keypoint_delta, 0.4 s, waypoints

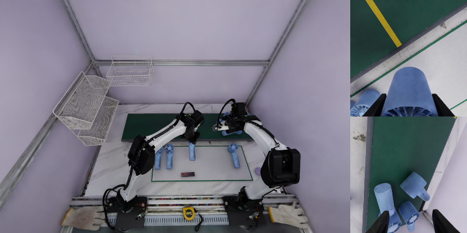R 323 736 533, -8 85 53, -28 -52 80, 57. L 102 761 441, 21 96 18, 84 -8 -54, 53. Camera 894, 1 78 63, 100 -1 0

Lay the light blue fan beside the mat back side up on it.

R515511515554500445555542455 L506550492440517493461499476
